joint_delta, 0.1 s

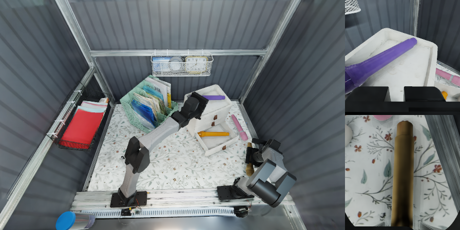R joints -47 72 35 -37 -8 -24, 140 -446 27, 28 -11 -95, -37 -93 0, 58. L joints -48 119 111 -12 0 1, 414 -148 254, 64 -69 -34, -74 -68 -1, 0. Camera -107 54 899, 62 -3 -79, -6 -100 -1

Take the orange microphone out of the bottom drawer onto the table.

R501502514488500502501 L501509479490499494500
